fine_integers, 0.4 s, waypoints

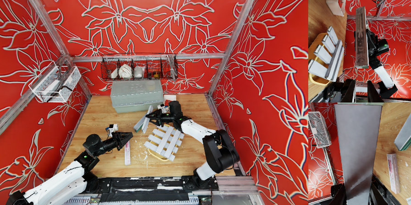R 319 -25 214, 21 94 -26, -16 -23 -96, 32. L 202 77 223, 46 -89 -8, 6 -5 100, 16. Camera -134 -63 859, 67 0 -74, -3 -100 -3
31932,-2465,21430,-18140,2894,-786,3216,20185,7670,22308,16053,4182,3388,1599

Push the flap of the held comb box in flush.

32667,-900,22786,-16131,1650,-1141,2526,20027,6518,23819,15511,3531,3425,1506
